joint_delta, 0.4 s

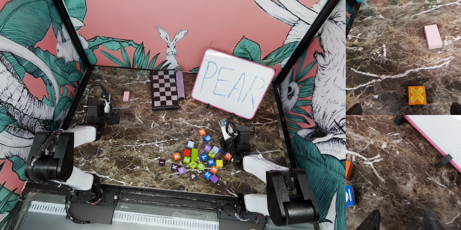R joints 11 76 21 15 0 -22, 324 -243 61, 75 13 -64, 40 -87 28, 48. L joints 3 85 31 17 -7 9, 378 340 83, 78 15 -61, 5 -98 -18, 93. Camera -140 -20 920, 54 4 -84, 10 -100 2

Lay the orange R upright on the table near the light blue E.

R714487648120505254494 L556536706116567522500
